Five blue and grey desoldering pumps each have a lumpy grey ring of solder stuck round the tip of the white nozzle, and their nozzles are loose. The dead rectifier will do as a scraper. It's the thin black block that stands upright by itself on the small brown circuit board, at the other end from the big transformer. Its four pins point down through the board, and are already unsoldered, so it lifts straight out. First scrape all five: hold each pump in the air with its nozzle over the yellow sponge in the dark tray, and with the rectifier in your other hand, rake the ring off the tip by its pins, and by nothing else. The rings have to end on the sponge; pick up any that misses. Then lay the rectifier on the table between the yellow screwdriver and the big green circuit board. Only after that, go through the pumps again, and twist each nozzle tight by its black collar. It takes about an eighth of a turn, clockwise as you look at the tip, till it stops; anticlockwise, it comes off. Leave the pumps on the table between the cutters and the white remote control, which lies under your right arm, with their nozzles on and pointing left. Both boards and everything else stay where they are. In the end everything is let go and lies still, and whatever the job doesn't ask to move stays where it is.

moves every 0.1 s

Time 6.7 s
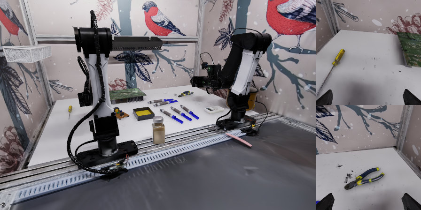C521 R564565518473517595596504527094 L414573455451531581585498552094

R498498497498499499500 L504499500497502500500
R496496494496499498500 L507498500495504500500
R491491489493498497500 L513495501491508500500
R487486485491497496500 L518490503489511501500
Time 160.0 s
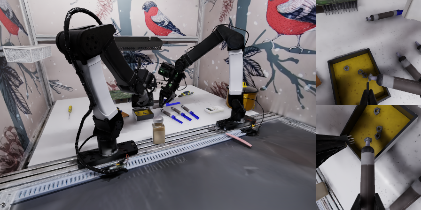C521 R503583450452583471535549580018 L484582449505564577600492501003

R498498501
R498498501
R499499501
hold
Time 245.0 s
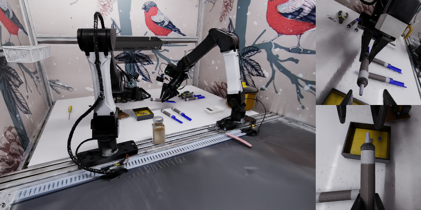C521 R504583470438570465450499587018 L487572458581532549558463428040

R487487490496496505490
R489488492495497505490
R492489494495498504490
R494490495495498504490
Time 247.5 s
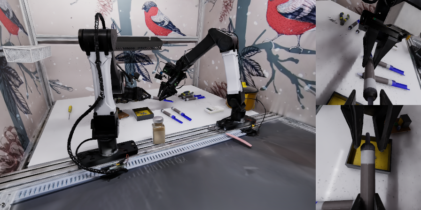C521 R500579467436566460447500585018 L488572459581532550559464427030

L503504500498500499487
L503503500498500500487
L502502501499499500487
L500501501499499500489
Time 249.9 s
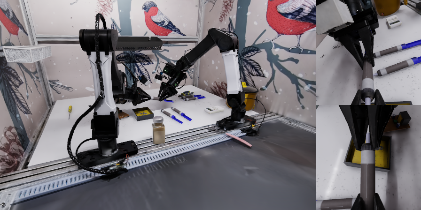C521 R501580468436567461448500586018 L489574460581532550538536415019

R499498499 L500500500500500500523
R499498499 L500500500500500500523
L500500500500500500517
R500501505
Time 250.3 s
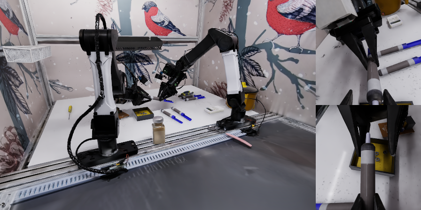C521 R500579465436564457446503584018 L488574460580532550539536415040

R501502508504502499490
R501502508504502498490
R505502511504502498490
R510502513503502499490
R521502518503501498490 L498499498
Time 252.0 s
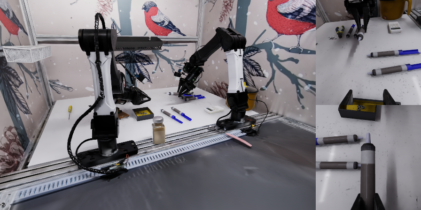C521 R532579491440575472455496589018 L487574459581533549548512413040

R544513521500501491490 L498495496486495490500
R544515519499500490490 L498494496486495490500
R533515511497499491490 L498495496489496492500
R533514511497499491490 L498495496489496492500
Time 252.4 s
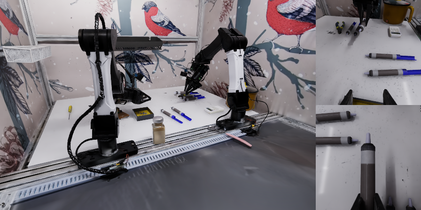C521 R543580499443579478457495590018 L487574459581533549553497415040

R535514512497499491490 L498495497487495491500
R539514515497500491490 L498495497486495490500
R544517518497501491490 L498495497485494490500
R544520517497500491490 L498495497485494490500
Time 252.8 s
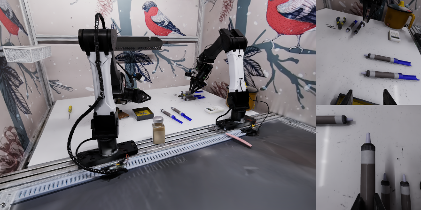C521 R554581507447583482460494591018 L487574459581533549556482419040

R537520511496499492490 L498495497486495491500
R530525507495499493490 L498495497487495491500
R524527502495498494490 L498494497489496492500
R519527500495499494490 L498494497491496493500
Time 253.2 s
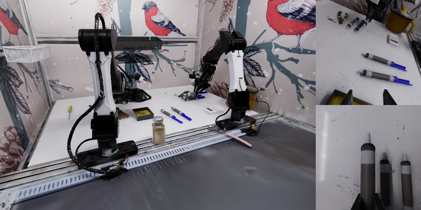C521 R562586511450585483460495592018 L487574458581533549558468425040

R515527499495499495490 L498494497494498495500
R511526498496499496490 L498494497497499496500
R509527497495499497490 L498494497
R508526495495499497490 L497494498
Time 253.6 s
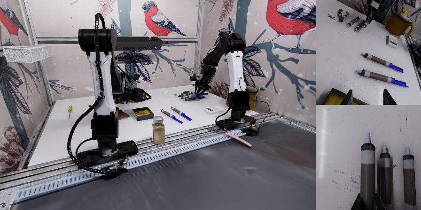C521 R563589513451586484459494591018 L488574458581533548558463428040

R508526492494500497490 L497494498
R507525491494500497490 L498494498
R507525491493500497490 L499495498
R507526491493500497490 L500498498
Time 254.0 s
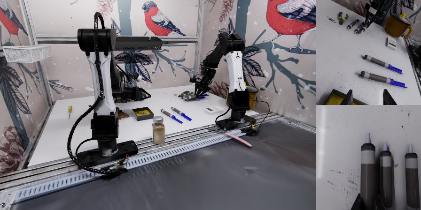C521 R563592514451586484459494591018 L487572458581531549558464427040

R508523490493500497490 L500501498
R508520489493500497490 L500503498
R507517490493500497490 L500503499
R507516490493500497490 L500502499
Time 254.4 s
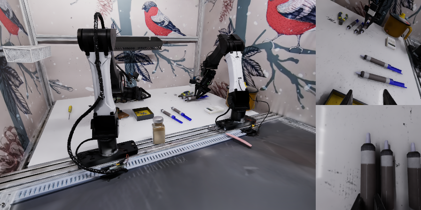C521 R563593514451586484459493591018 L487572458582531549558463427040

R507516489493500497490 L500502499
R507516489493500497490 L500502499
R506514490493500498490 L500502499
R504509492495500499490
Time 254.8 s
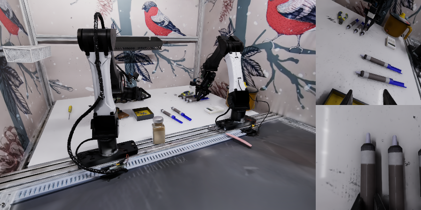C521 R565597512453586481459498591018 L487572458582531549558463427040

R502503495
R501499496
R500499497
R500499498
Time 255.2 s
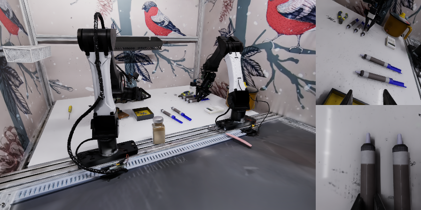C521 R565598511453586479459500591018 L487572458582532548558463427040

hold
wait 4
R500501500
R500501500501500500514
R500501500501500500514
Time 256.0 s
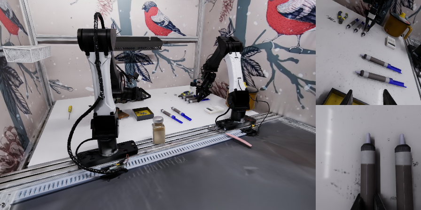C521 R565598510453586478459501591024 L487572458582532548558463427040

R499500502501500500512
R499499504
R499499504
R499499504
R499489504
R499479504
R499466503
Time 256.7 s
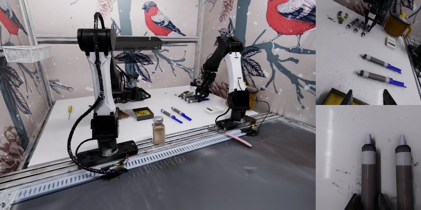C521 R565597511453586478459502591030 L487572458582532548558463427040

R499456503
R497461498502503500507
R494472493502506500507
R489484484500513500500
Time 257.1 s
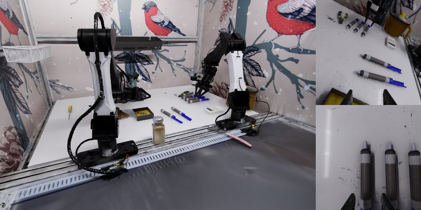C521 R565588510453586481462500592037 L487572458582532548558463427040

R485491480499518500500
R480492481500522501500
R475490486503525502500
R474490488504528502500
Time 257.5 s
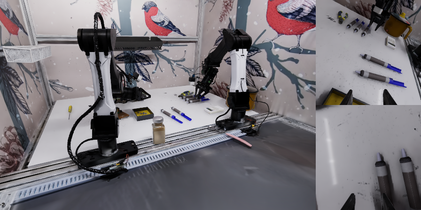C521 R562588500452587487480504598037 L487572458582532549558463427040

R473491489504529502500
R473491490504530503500
R475492492504531502500
R477492492504532502500
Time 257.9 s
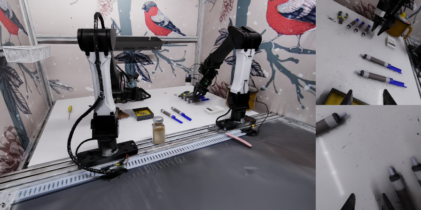C521 R554588491451587499505504600037 L487572458581532549558463427040

R477492493505532502500
R478492494505533502500
R478492495505533502500
R478491496505534502500
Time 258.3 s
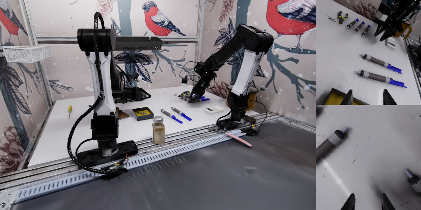C521 R548588483454588511529503596037 L487572458581532549558463427040

R479491495505534502500
R479491495505535503500
R480491494505536504500
R480490494506537504500
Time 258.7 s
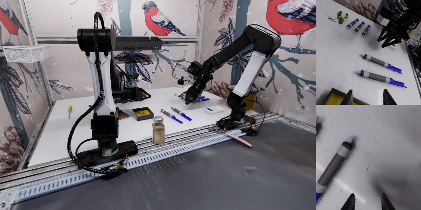C521 R542588475461589522552502585037 L487572458581532549558463427040

R480489494506537504500
R480489495506537505500
R481489495506537506500
R486489503506529506500
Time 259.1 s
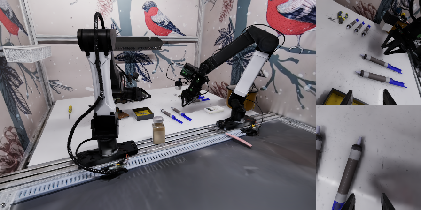C521 R537588468470590532572499570037 L487572458581532549558463427040

R486490504506525506500
R485491504506521506500
R483492500506518506500
R483492501506515506500
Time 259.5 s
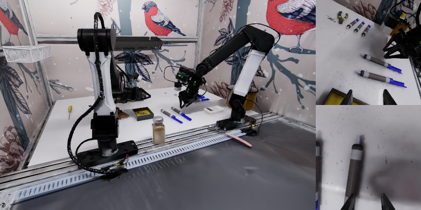C521 R535590465476590537582498557037 L487572458581532549558463427040

R485492503506512507500
R486492505505510507500
R485493504505508506500
R484494503505506506500
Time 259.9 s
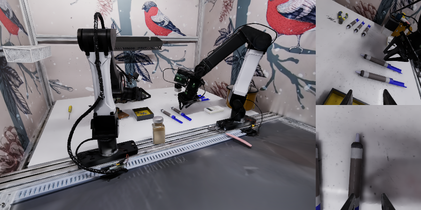C521 R535591464479590539586497551037 L487572458581532549558463427040

R483494502505505506500
R483493503505505507500
R484491505506505507500
R484490507506504508500
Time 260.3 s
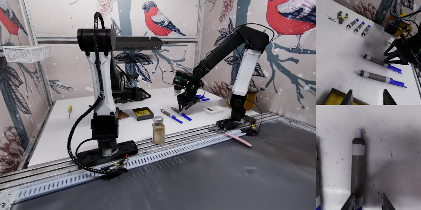C521 R534593462481590540587497549037 L487572458581532549558463427040

R484489508506503508500
R485488508505503507500
R486489507505503507500
R486489507505502506500
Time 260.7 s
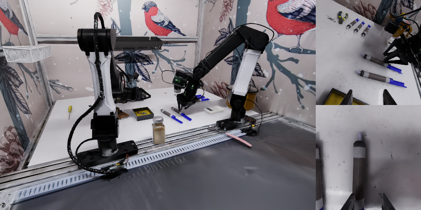C521 R533592463480589541588498548037 L487572458581532549558463427040

R488491506504502506500
R491493505503501504500
R495496503502501502500
R498498501
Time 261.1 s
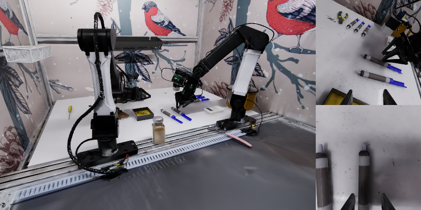C521 R530590465476586545588500547037 L487572458581532549558463427040

hold
hold
R501501499
R501501499
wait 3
R500504498
R500508497
R499512496
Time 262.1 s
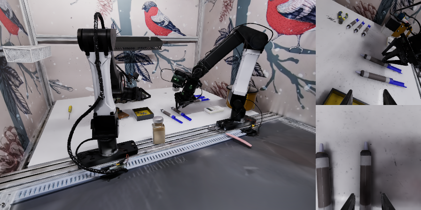C521 R530591464477586545588499547037 L487572458581532549558463427040

R499514497
R501515498
R503514498
R504513499
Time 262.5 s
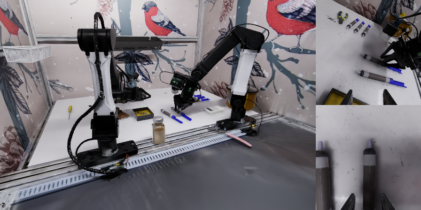C521 R528594463476586544588500547037 L487572458581532549558463427040

R504513499
R504513499
R505514499
R505511499
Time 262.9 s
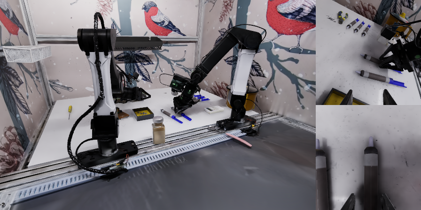C521 R528596463476586544588500547037 L487572458581532549558463427040

R505508500
R505505500
R506505500
R507505499
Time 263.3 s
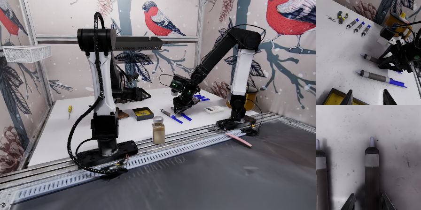C521 R528597463476586545588501547037 L487572458581532549558463427040

R507505499
R506504499
R503502500
hold
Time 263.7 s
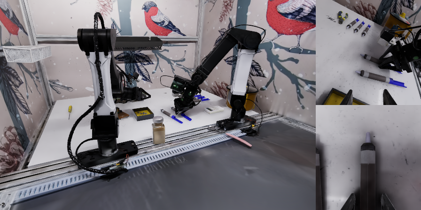C521 R529598463477586545588500547037 L487572458581532549558463427040

hold
hold
R500500500500500500463
R500500500500500500463
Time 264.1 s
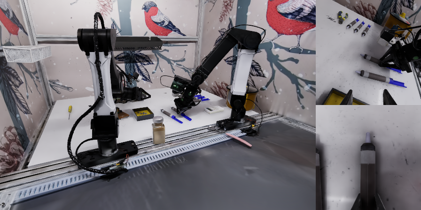C521 R529598463477586545588500547018 L487572458581532549558463427040

R500500500500500500484
R500500500500500500484
R500500500500500500484
R498493501500500503490
R495487502501500506490
R495479502501500506490
R494472502501500505490
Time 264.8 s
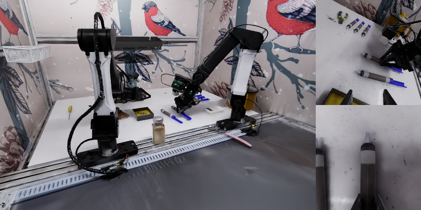C521 R529596463474585545588502547018 L487572458581532549558463427040

R494467502501497504490
R492464503501494503490
R489467504501487504490
R487474503501481504490
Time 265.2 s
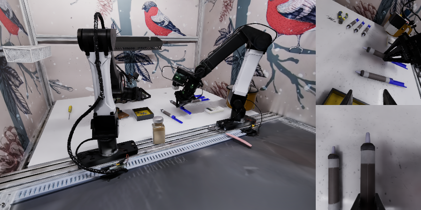C521 R528587464469584545586504552018 L487572458581532549558463427040

R485483503501476504490
R483489502501472504490
R481492501501469506490
R480492500502468507490
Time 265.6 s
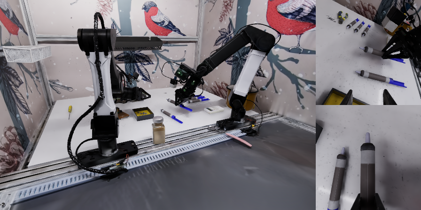C521 R526586466459583537573505568018 L487572458581532549558463427040

R477490500502467508490
R475487499503466510490
R474487500503465510490
R476489499503465510490
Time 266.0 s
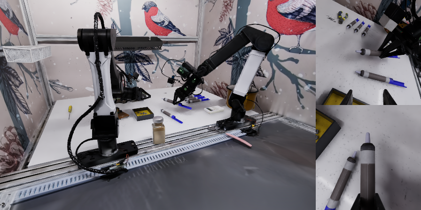C521 R522585468447581526552507585018 L487572458581532549558463427040

R476491498503464510490
R475490497503464510490
R474486498503464511490
R472482499503464513490
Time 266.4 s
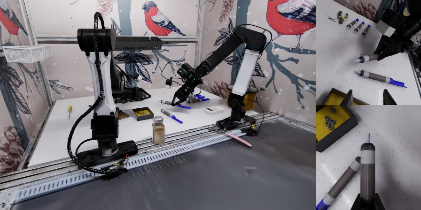C521 R520587468440579510526508596018 L487572458581532549558463427040

R471480500503464514490
R474482499503464513490
R477484497503464512490
R480485496502464511490
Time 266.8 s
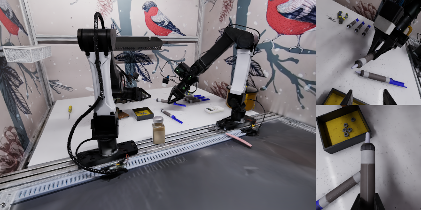C521 R513585471434575494497506600018 L487572458581532549558463427040

R482486495501465511490
R483487495500465511490
R485487493500466511490
R485487492499467510490
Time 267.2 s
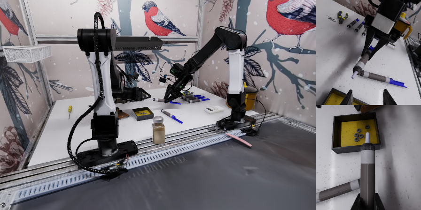C521 R508584472435572476468502595018 L487572458581532549558463427040

R485486488498473509490
R486486485497479508490
R489487484496485507490
R490487485496489506490
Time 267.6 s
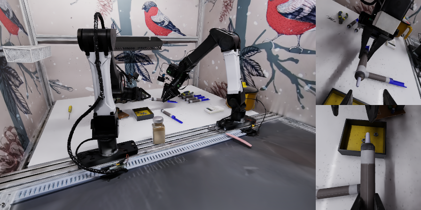C521 R505583472437570467453499588018 L487572458581532549558463427040

R488487485496492505490
R487487486495493505490
R487487488495495505490
R487487490495496505490
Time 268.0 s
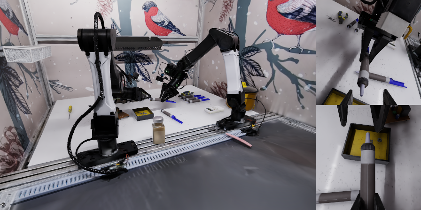C521 R503582470438570465450499586018 L487572458581532549558463427040

R489489491495496504490
R490489492495497504490
R492490494495497504490
R494491494495498504490
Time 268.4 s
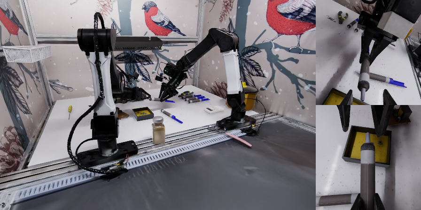C521 R502582469438570465449498586018 L487572458581532549558463427040

R494491494495498504490
R494491494495498504490
R494492495495498504490
R496493496496498503490
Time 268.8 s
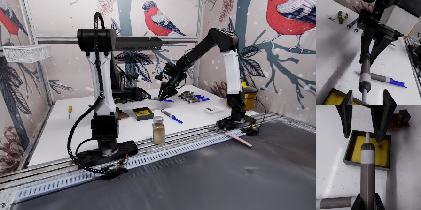C521 R501580468436567462448499586018 L487572458581532549558463427040

R498496496497498501490
R500499497
hold
hold
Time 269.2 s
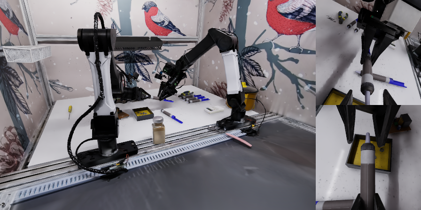C521 R500579467436566460447501585018 L487572458581532549558463427040

hold
hold
hold
L501501501500499500494
L503501502499499501494
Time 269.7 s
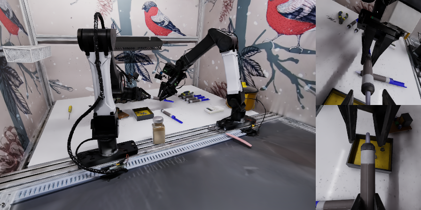C521 R501579467437566459447502585018 L487572458581532549558463428037

L505503503
L506504504
L506503504
L506501504
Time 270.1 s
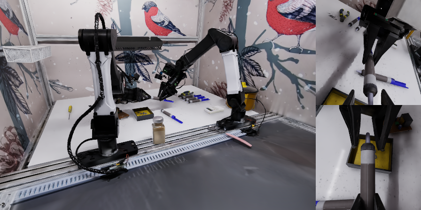C521 R501579467437566459447501585018 L488574459581533549559462429035

L504498504501500500495
L503498504502500500495
L503498503502500500487
L503497503502500500487
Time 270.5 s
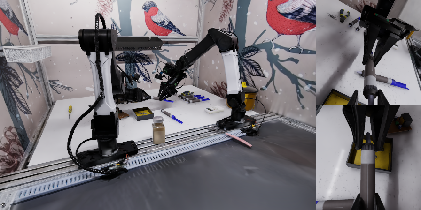C521 R500579467437566460447501585018 L488574459581533549559462429023

L503497502501500500487
L501498503501500500489
L501498503501500501489
L501498503502500501490
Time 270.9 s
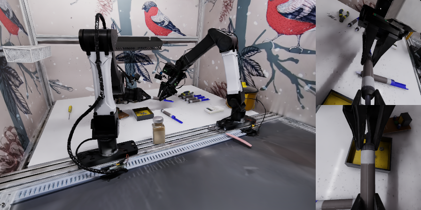C521 R500580468437567460447501585018 L488574459581533549559462429018

L501498503501500501493
L501498502
L501498502506502503490
L500497502511504506490
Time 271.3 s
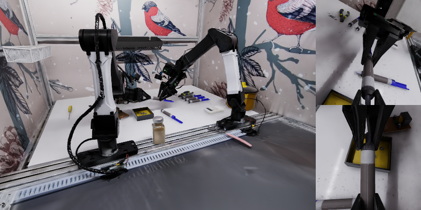C521 R501580468437567461447501585018 L488574459580533549559463428018

L500497502518507510490
L500497502523509513490
L500497502527510516490
L500497502529511517490
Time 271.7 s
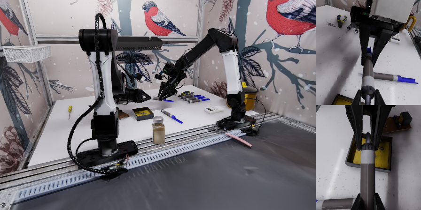C521 R501580468437567460447501585018 L488574459580533550557483419018

L500497502530512518490
L500497502531512518490
L500497501531512518490
L500497501531512518490
